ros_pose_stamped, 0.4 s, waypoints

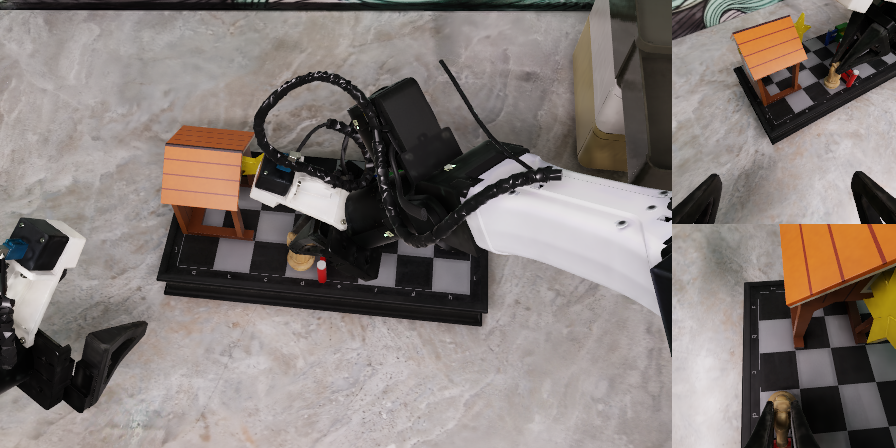R 326 34 89, 12 69 -71, 99 -17 1, 11. L 227 213 147, 68 -47 -56, -57 -82 -1, 92. Camera -24 -11 731, 50 1 -87, 1 -100 -1
right_pose: {position: {x: 0.3257, y: 0.0337, z: 0.0889}, orientation: {x: -0.706, y: -0.598, z: -0.293, w: 0.243}}
right_gripper: {position: 0.0112}
left_pose: {position: {x: 0.2274, y: 0.2128, z: 0.1473}, orientation: {x: 0.843, y: -0.264, z: 0.448, w: 0.137}}
left_gripper: {position: 0.0921}

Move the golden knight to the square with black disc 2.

right_pose: {position: {x: 0.3266, y: 0.0403, z: 0.1007}, orientation: {x: -0.713, y: -0.588, z: -0.296, w: 0.239}}
right_gripper: {position: 0.0000}
left_pose: {position: {x: 0.2276, y: 0.2128, z: 0.1474}, orientation: {x: 0.843, y: -0.264, z: 0.448, w: 0.137}}
left_gripper: {position: 0.0924}
